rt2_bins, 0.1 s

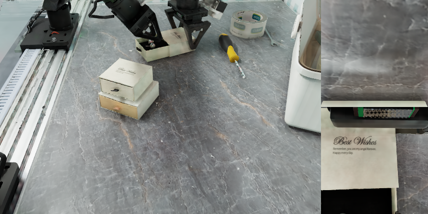R 265 156 61, 58 21 -78, 38 -92 4, 24. L 352 207 25, -2 1 -100, 38 -93 -1, 79. Camera 247 -517 388, 4 77 -64, 100 -6 -1

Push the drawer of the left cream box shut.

0 122 125 123 128 124 128 176 128 128 128 128 128 128 41
